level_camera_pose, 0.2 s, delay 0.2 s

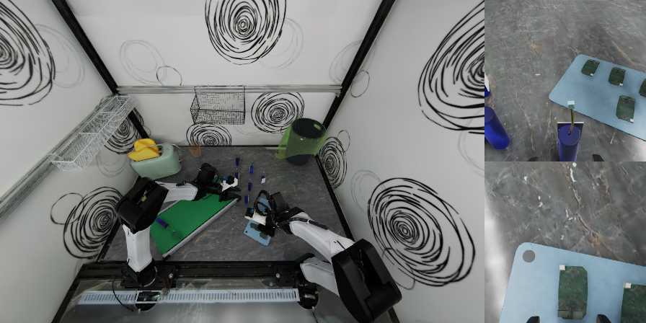R 76 755 245, -50 86 13, 28 2 96, 38. L -20 711 387, 93 36 -3, -2 -2 -100, 35. Camera 801, 0 77 64, 100 0 0
R519689311450586513528502596038 L495678347593536497498498400035

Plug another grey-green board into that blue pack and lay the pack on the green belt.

R515693314450585514530502595037 L500683346594535498499499400036
